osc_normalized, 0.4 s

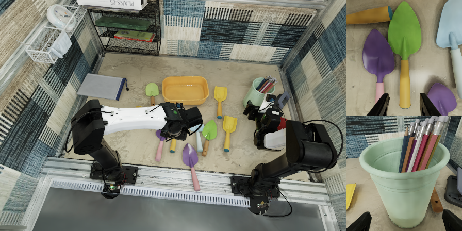R 368 -338 96, 96 -12 -25, -12 -99 0, 92. L 173 57 97, 30 -2 -95, -9 -100 -1, 41. Camera -182 46 845, 51 3 -86, 9 -100 2

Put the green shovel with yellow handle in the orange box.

[0.000, 0.000, 0.000, 0.000, 0.000, 0.000, -1.00, -0.023, -0.004, -0.135, 0.000, 0.000, 0.000, 0.13]
